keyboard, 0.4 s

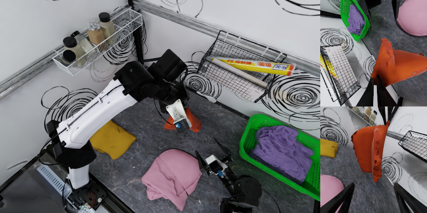R 187 591 175, -47 1 88, 77 -49 42, 87. L 90 450 285, 62 78 13, -76 63 -15, 9. Camera 766, 0 85 53, 100 0 0

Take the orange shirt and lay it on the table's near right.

R> a26 w54 L> x9
